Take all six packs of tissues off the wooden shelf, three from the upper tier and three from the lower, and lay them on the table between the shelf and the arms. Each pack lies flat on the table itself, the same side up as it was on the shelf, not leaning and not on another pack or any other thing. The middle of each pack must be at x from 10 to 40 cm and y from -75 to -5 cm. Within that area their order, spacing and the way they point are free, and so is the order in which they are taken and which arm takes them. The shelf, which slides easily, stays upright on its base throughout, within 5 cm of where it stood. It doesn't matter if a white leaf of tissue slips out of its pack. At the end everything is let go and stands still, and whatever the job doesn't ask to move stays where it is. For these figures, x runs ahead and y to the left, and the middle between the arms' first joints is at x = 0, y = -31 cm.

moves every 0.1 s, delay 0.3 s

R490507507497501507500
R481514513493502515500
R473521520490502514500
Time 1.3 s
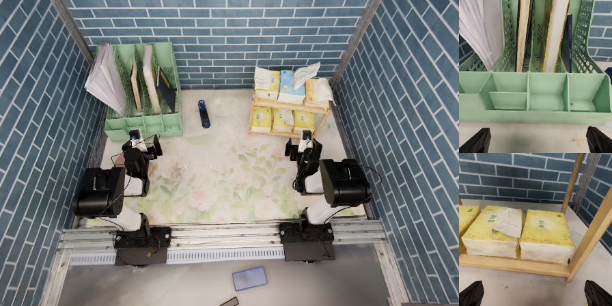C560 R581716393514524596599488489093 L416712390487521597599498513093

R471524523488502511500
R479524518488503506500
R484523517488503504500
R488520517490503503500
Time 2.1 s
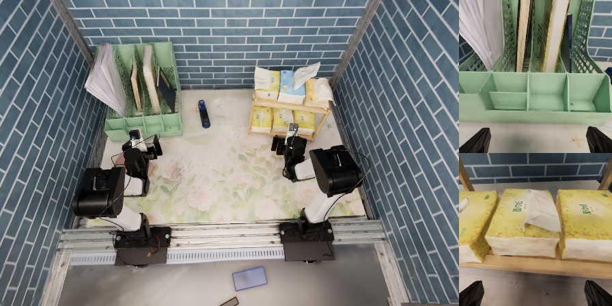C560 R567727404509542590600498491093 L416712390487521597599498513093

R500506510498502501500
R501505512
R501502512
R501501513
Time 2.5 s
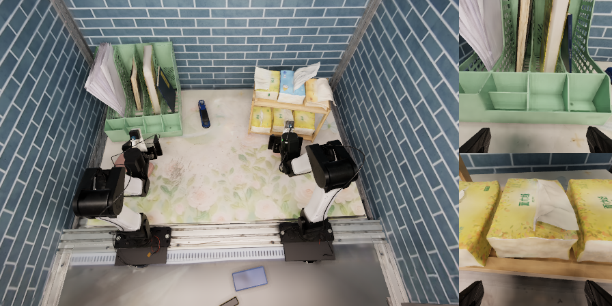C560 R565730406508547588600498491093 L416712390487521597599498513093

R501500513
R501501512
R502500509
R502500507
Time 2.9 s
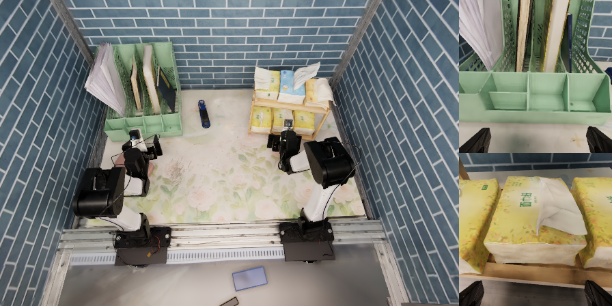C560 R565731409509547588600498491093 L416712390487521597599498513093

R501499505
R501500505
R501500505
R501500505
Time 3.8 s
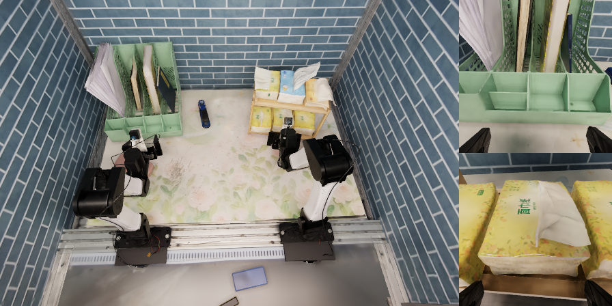C560 R565731411509547588600498490093 L416712390487521597599498513093

R500501504
R500501507499500500500
R501501513
R501501515
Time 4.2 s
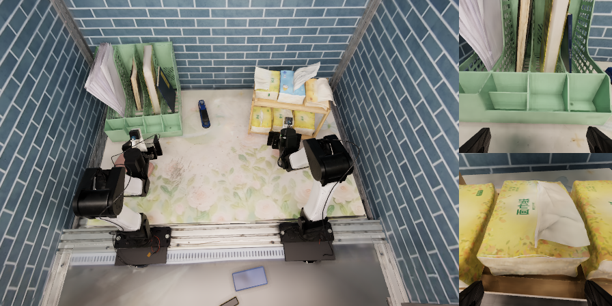C560 R565731412509547588599499490093 L416712390487521597599498513093

R501501512
R501502509
R501502507
R501501508
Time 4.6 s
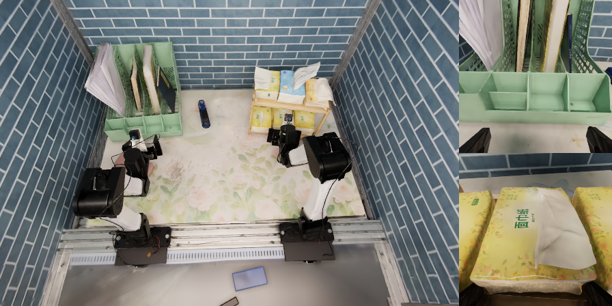C560 R566731417510547588599499489093 L416712390487521597599498513093

R501501508
R500501507
R500500508500500499500
R500500506
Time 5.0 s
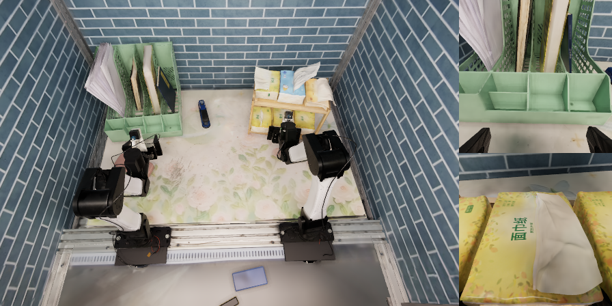C560 R566731419510547588599500489093 L416712390487521597599498513093

R501500503
hold
hold
hold
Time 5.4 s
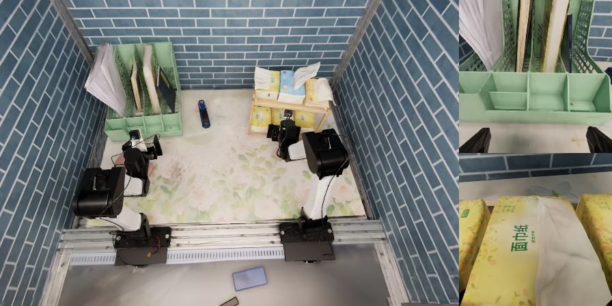C560 R566731421510547587599500489093 L416712390487521597599498513093

R500500500500499499494
R500500500500499499494
R500500500500499499488
R500500500500499499488
R500500500500500499488
R499500500500500499488
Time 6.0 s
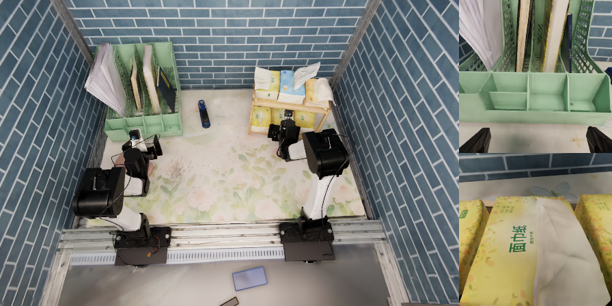C560 R566731421510547587599500489084 L416712390487521597599498513093

R499500500500500499488
R499500500500499499488
R499500500500499500494
R499500500500500500494
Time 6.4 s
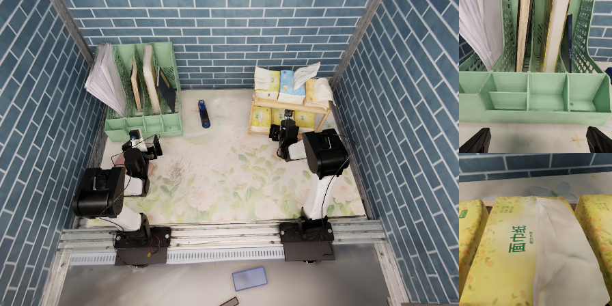C560 R566731421510547587599500489076 L416712390487521597599498513093

R499495500500500500494
R499489500500500500504
R499486497504500500500
R499483494508500499500
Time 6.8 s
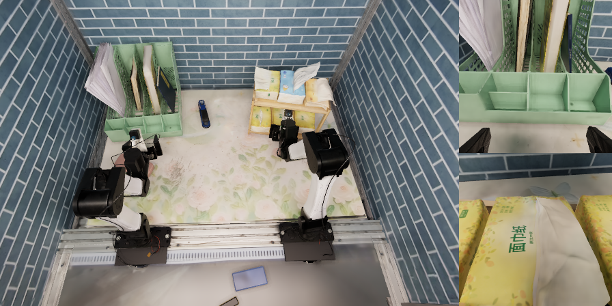C560 R566731421510547588599499489076 L416712390487521597599498513093

R500479492512500499500
R500476491515501499500
R500476494513501499500
R499477498511501500500
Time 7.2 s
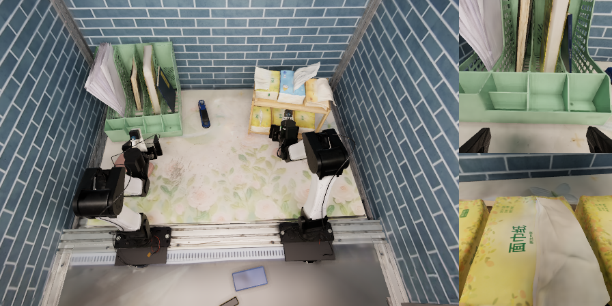C560 R567731420510545589599499490076 L416712390487521597599498513093

R498479500509500500500
R498481500508501500500
R499483500507501501500
R499484500506501501500
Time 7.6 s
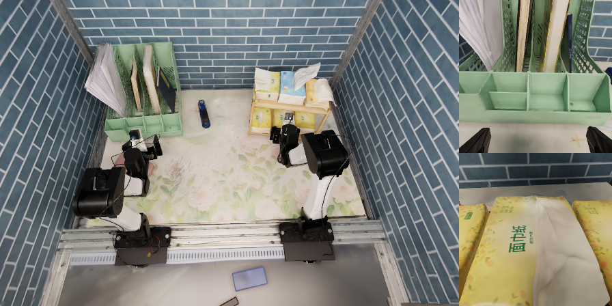C560 R567729419510540591599498490076 L416712390487521597599498513093

R499486500505501501500
R500487500504501501500
R500489501503501501500
R500494501
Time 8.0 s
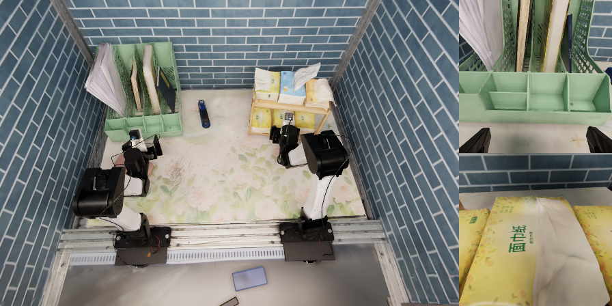C560 R567727419510537592599498490076 L416712390487521597599498513093

hold
R500503500
R500503500
R500503500
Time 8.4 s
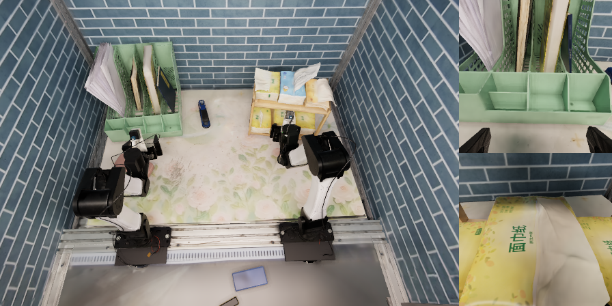C560 R567724419511534593599498489076 L416712390487521597599498513093

R500502500
R500502500
R500502500
R500502500
R500502500
R500502500
R498495487
R496487474499501500500
R496485471
R494483468500500500500
R494489465498500500500
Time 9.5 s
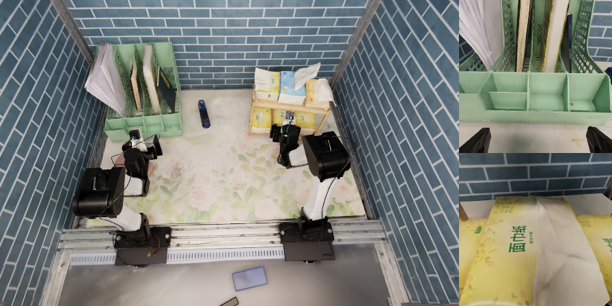C560 R566724416511535593599499489076 L416712390487521597599498513093

R493495458496499499500
R487497458496498499500
R483499459496496499500
R481504460495495499500
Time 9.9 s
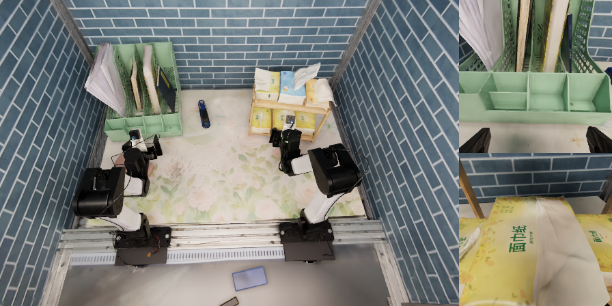C560 R563717405508534594600500491076 L416712390487521597599498513093

R490507472495497499500
R487509475495497499500
R481511474495496498500
R472512468495494498500
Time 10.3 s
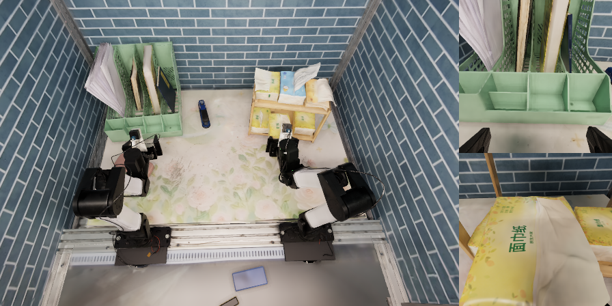C560 R556714393501535594600500499076 L416712390487521597599498513093

R482510477496496498500
R485510480496498498500
R481512480496497498500
R473512475496495498500
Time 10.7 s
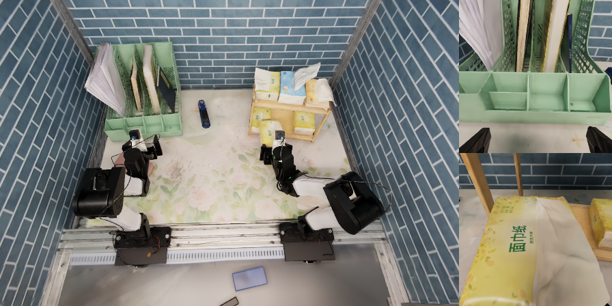C560 R546715385492537592600500508076 L416712390487521597599498513093

R481510481497496498500
R484509483498497498500
R481510483498497498500
R472511479498495498500
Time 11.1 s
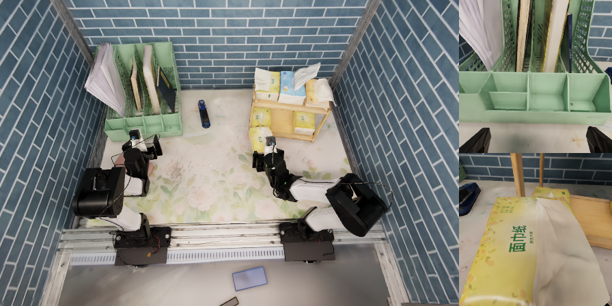C560 R537717378485540590599500516076 L416712390487521597599498513093

R480512484498497498500
R482512486498498497500
R478509487498497498500
R469509483499495498500
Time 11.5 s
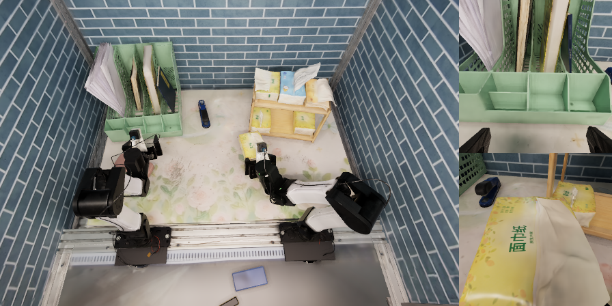C560 R528719372478541588597500524076 L416712390487521597599498513093

R476505489499496499500
R477505489500497499500
R474504488500497499500
R466507483500495499500
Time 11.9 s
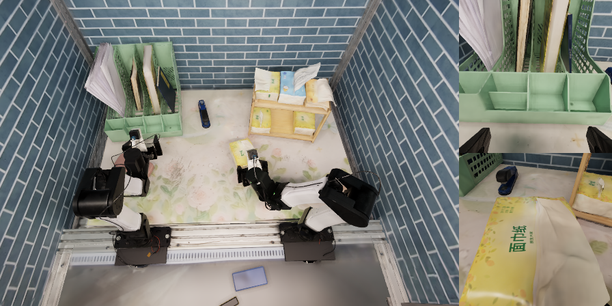C560 R519722365472544585595499532076 L416712390487521597599498513093

R475505488500496499500
R478506489500497499500
R475506488500497499500
R466508482500495499500
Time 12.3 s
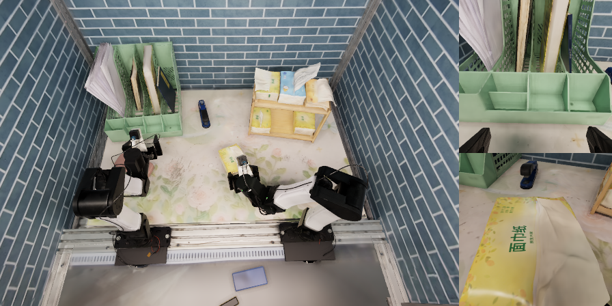C560 R509724359465545582592499540076 L416712390487521597599498513093

R475506487500496500500
R478509488501497499500
R476511488501497500500
R468513483501495500500
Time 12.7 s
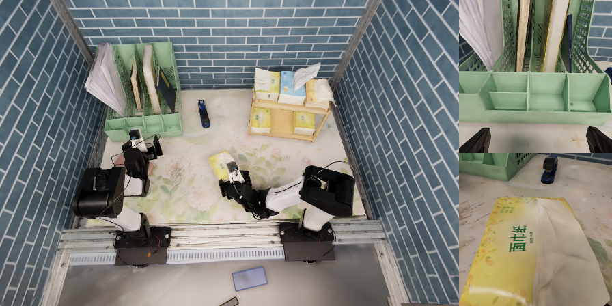C560 R500726353459546579589499547076 L416712390487521597599498513093

R474509487501496500500
R479508491501497501500
R483508494501499501500
R483511493501498500500
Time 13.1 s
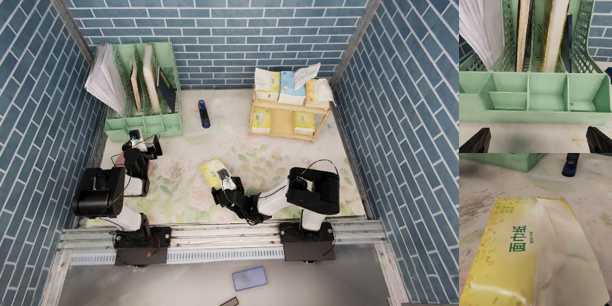C560 R492730347455548575585498553076 L416712390487521597599498513093

R484511493
R487509496501499501500
R489507497502499501500
R491506498
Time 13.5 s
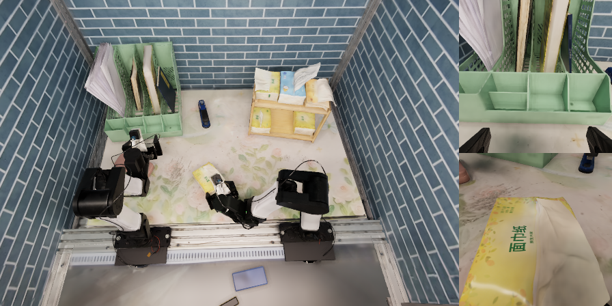C560 R487733344452548573583498556076 L416712390487521597599498513093

R491505498501499500500
R492504498
R495506500
R497511500
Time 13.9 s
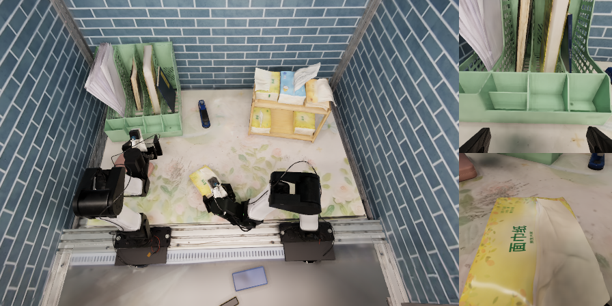C560 R484735343450548572582499557076 L416712390487521597599498513093

R498510501501500499517
R498507501501500499517
R498504501501501500511
R500505500
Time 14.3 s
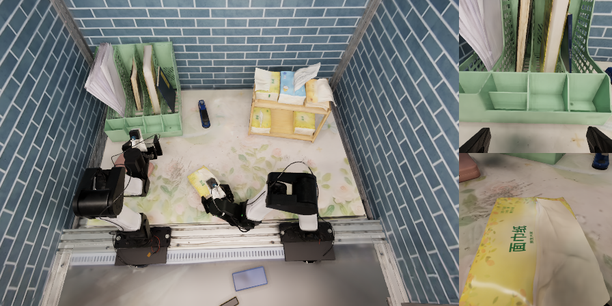C560 R483737343450547572582499558081 L416712390487521597599498513093

R501506500
R501507500501501497500
R502507501
R502504501
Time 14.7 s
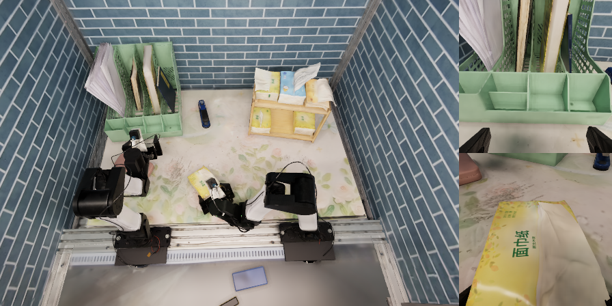C560 R483736343449546572582501558092 L416712390487521597599498513093

R502502501
hold
hold
hold
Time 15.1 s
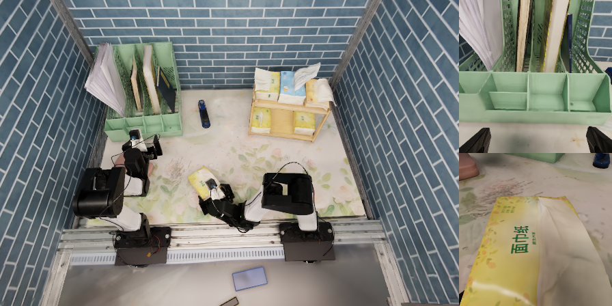C560 R483737343450547573582499557092 L416712390487521597599498513093

R506480491
R512459483
R524442492500505501500
R536436507501511502500
R548461520500515497500
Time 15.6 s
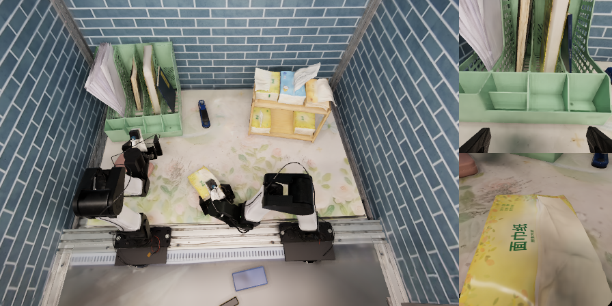C560 R483734341450547573582497558092 L416712390487521597599498513093

R552484525499516493500
R552494526499516493500
R540499517499511494500
R541503517499511496500
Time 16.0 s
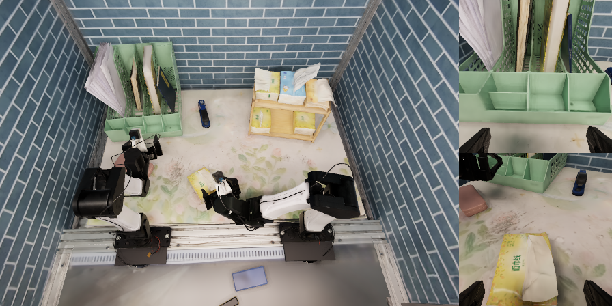C560 R491714343455542578587502549092 L416712390487521597599498513093

R543506519499511497500
R549508523499513497500
R538504517499510499500
R535503516500509500500
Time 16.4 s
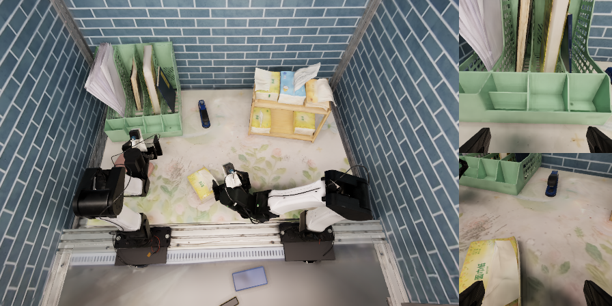C560 R502713350466544583592499539092 L416712390487521597599498513093

R537506518499510500500
R544509522499512500500
R533505516500509501500
R530504515500507501500
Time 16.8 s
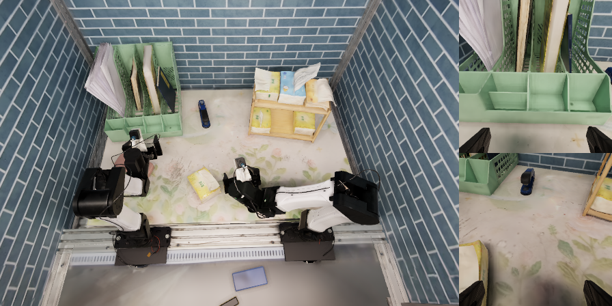C560 R514715356476545586596498528092 L416712390487521597599498513093

R531504517500507501500
R537505521500509501500
R528504515500506502500
R526504514500505502500
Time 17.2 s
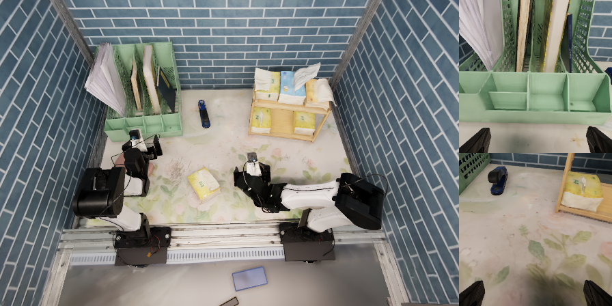C560 R525717363488545588599497515092 L416712390487521597599498513093

R528504515500505502500
R534505519500508502500
R526503514500505502500
R524503515500504502500
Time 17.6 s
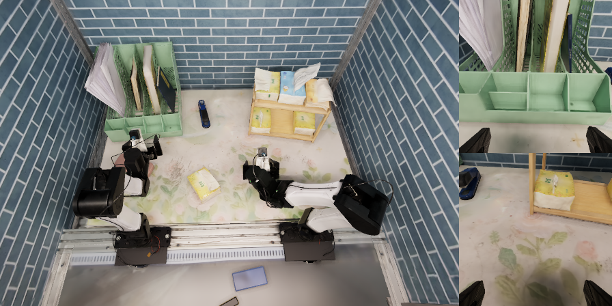C560 R536719369498545589600497504092 L416712390487521597599498513093

R526506516500505502500
R534508520499507501500
R525508514499504501500
R523507514499504501500
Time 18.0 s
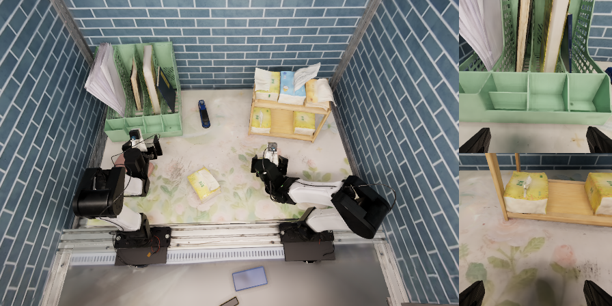C560 R546719376508545589600498492092 L416712390487521597599498513093

R525507516500504501500
R532510520500507501500
R524506516500505501500
R521503517501504502500
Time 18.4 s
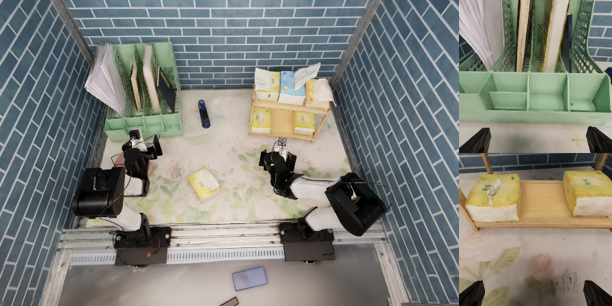C560 R557722381517546587598497482092 L416712390487521597599498513093

R523500521503504503500
R530501526503507503500
R522499522503504502500
R519497523504504502500
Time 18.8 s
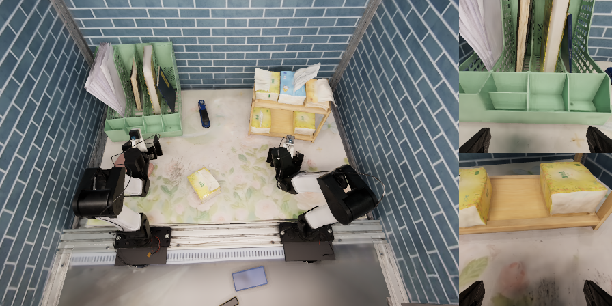C560 R567726386527548584596496472092 L416712390487521597599498513093

R518496522504503502500
R521498523503504502500
R520498519503504502500
R515497517503502502500
